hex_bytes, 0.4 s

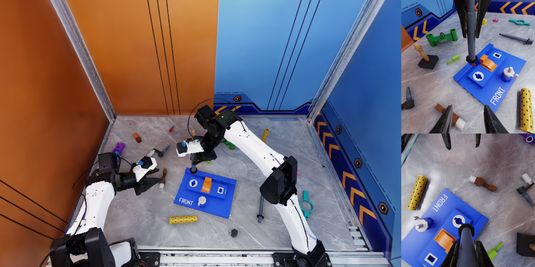R -31 687 459, -51 85 -11, -35 -9 93, 18. L -172 702 401, 79 44 43, 43 10 -90, 40. Camera 872, -1 75 66, 100 1 0

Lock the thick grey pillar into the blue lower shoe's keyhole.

7B07FE90080F8137C9FFF85E78D6BF8F092474D8FB
